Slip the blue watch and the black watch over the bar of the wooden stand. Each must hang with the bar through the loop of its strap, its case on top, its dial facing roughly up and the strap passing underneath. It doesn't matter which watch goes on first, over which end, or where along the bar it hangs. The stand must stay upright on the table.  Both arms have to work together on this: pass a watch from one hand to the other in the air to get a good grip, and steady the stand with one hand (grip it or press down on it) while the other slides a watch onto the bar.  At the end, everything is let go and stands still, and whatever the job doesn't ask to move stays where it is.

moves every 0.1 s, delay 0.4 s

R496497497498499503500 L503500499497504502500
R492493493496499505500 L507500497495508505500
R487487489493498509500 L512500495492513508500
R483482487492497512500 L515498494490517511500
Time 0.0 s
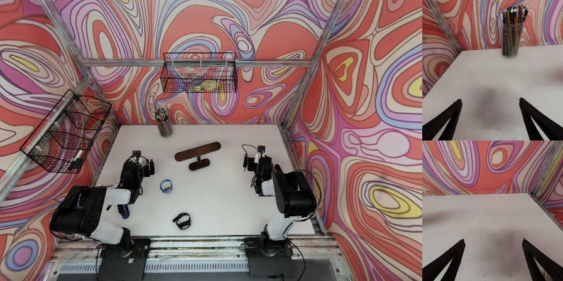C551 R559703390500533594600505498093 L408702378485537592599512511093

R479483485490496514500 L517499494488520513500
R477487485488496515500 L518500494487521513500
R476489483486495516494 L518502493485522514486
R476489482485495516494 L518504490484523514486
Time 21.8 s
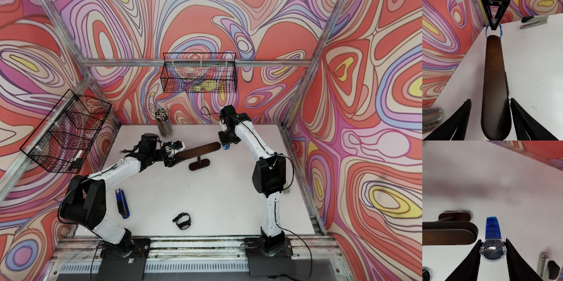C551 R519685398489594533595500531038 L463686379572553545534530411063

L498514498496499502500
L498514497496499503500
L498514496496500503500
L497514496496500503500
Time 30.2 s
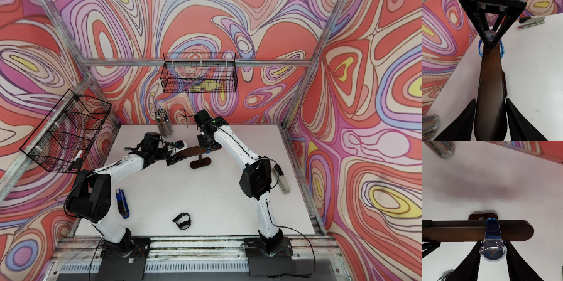C551 R494682390489593536597501525038 L465688381574553541530529409048

R493517502 L498508498497499502500
R495511503 L498508498497499502500
R495511503 L498508498497499502500
R496511502 L498508498497499502500
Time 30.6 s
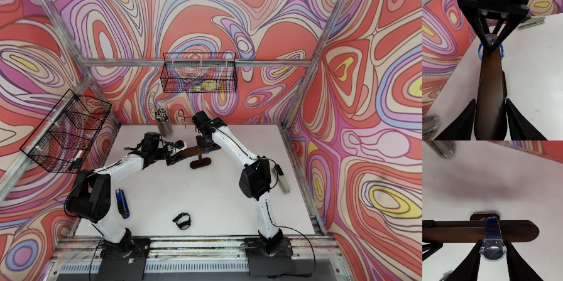C551 R493683390489592536597501525038 L465688381574553541530529409048

R497511501 L497508498497499502500
R497512500 L497508498497499502500
R499510500 L498508498497499502500
R500507500 L498508498497499502500
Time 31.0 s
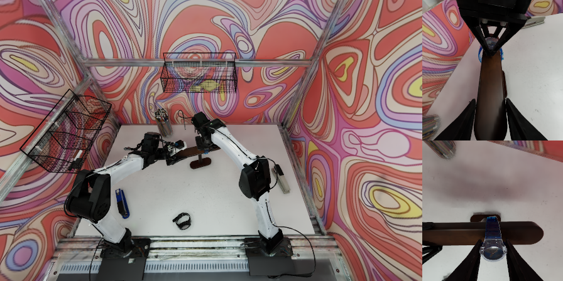C551 R492684390489592537597502525038 L465688381574553541530529409048

R500502500 L498507498497499502500
L498508498497499502500
L498508498497499502500
L498508498497499502500
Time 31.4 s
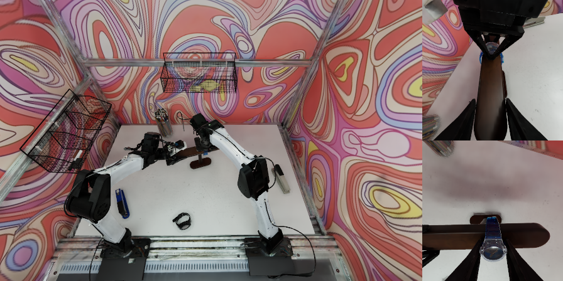C551 R491687390491593537597500524038 L465688381574553541530529409048

R501500500499500500514 L497508498497499502500
R501500500499500500510 L498508498497499502500
R500500500499500500509 L498508498497499502500
L498508498497499502500
L497507498497499502500
L498507498497499502500
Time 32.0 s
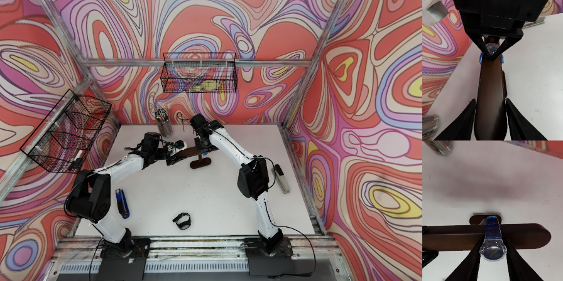C551 R491687390491593537597500524043 L465688381574553541530529409048

R501492498 L498506498497499502517
R501484496 L498505497497499502517
R502477493500501504500 L499496496498499501523
R504472489499503508500 L503471498504501498512
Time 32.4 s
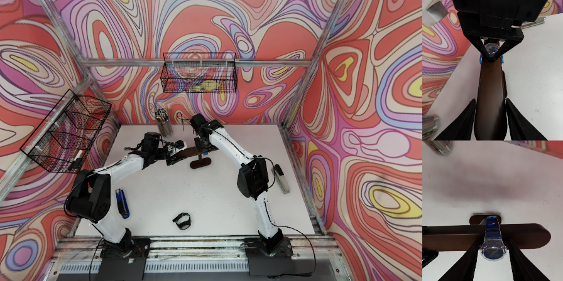C551 R491687390491593536597500524047 L465688381574553541530529409048

R506476485498505514500 L505453496507501496506
R507472482498507520500 L505440492507501496500
R508470482500509526506 L505435481506499499500
R505466487503510530506 L506435472503497501500
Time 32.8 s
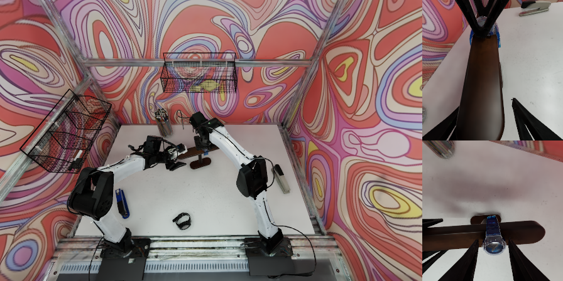C551 R491684390491593536597501524047 L462697379569562537532521407072

R501469490504510531511 L505449463499495503488
R497471492504509531508 L503463460495494505488
R494474496505506526500 L501472469495494503493
R494474495505506526507 L500482467493493504487
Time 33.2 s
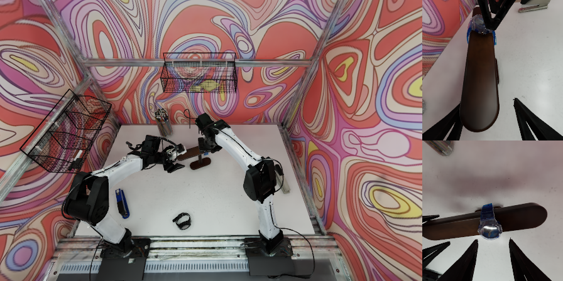C551 R495684384481593531598514515051 L461693374564567536533518407075

R496473494505506526507 L499487465492493504487
R497474494505505523500 L501486468494494502493
R499471494505506525508 L501489466493494503487
R498471494506506527508 L500490467493493503487
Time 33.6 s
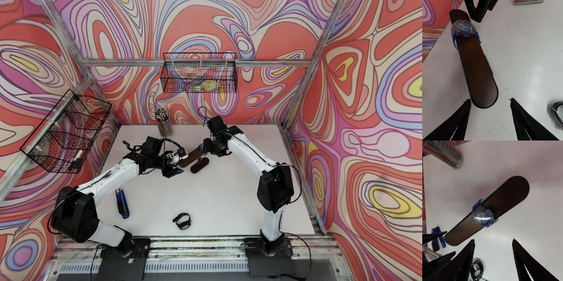C551 R497681380463587533592538504063 L461689361554578532537512408058

R499474493505505523500 L502488473495494502493
R499472493506505524500 L502489471494493502490
R498470493506505526500 L501491469493492503490
R499473493506504523500 L503489474495493501494
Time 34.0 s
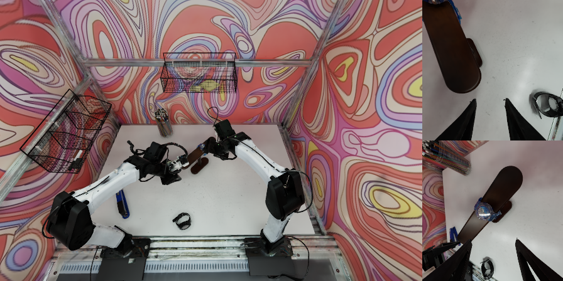C551 R498681377452580535585553497072 L460693351544586524541505409042

R501471493506504524500 L502491471494493502500
R500470493507504526500 L502493470493492503500
R501473492506504523500 L504491474495494501500
R500471493507503522500 L504492475495494501500
